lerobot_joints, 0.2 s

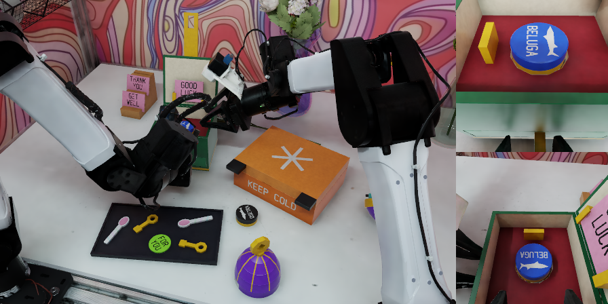R joints 31 130 97 -17 -55 -45, 395 84 111, -9 90 -43, 99 11 2, 44. L joints -48 97 30 22 -45 -34, 318 134 39, 85 12 -51, 14 -99 0, 29. Camera -243 -130 566, 74 20 -64, 26 -97 0
{"right_j1.pos": 30.6, "right_j2.pos": 129.5, "right_j3.pos": 96.7, "right_j4.pos": -17.2, "right_j5.pos": -55.3, "right_j6.pos": -45.1, "right_grip.pos": 48, "left_j1.pos": -48.5, "left_j2.pos": 96.6, "left_j3.pos": 29.9, "left_j4.pos": 21.9, "left_j5.pos": -44.7, "left_j6.pos": -34.5, "left_grip.pos": 31}

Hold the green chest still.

{"right_j1.pos": 31.2, "right_j2.pos": 130.5, "right_j3.pos": 95.6, "right_j4.pos": -16.1, "right_j5.pos": -54.9, "right_j6.pos": -44.4, "right_grip.pos": 49, "left_j1.pos": -48.5, "left_j2.pos": 98.1, "left_j3.pos": 30.0, "left_j4.pos": 22.7, "left_j5.pos": -42.8, "left_j6.pos": -34.3, "left_grip.pos": 31}
